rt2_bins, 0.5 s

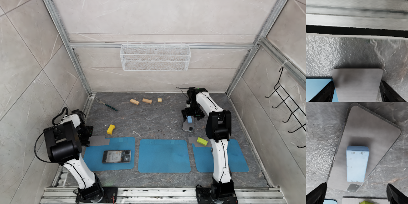R 444 -241 49, -8 -2 -100, 11 -99 2, 92. L 297 433 17, 1 -1 -100, 100 7 0, 69. Camera -133 31 891, 66 -1 -75, 1 -100 1

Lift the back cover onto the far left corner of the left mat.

0 128 128 128 128 129 128 0 128 128 128 128 128 128 101
